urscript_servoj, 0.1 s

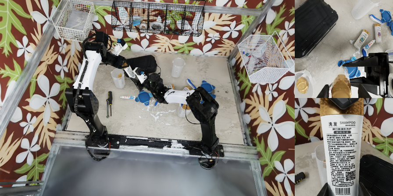R joints 49 117 70 38 -6 -8, 373 156 170, 56 81 -17, 83 -55 11, 38. L joints -1 99 103 -69 36 20, 389 199 259, 32 -59 -74, -55 -75 36, 37. Camera -178 43 944, 47 2 -88, 7 -100 2
servoj([0.8506, 2.0489, 1.2281, 0.6676, -0.1047, -0.1346]) # right
rq_move(152) # right
servoj([-0.0157, 1.7311, 1.7900, -1.2018, 0.6288, 0.3435]) # left
rq_move(156) # left

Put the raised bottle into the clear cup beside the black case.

rq_move(164) # right
servoj([-0.0215, 1.7290, 1.7730, -1.1842, 0.6271, 0.3376]) # left
rq_move(180) # left
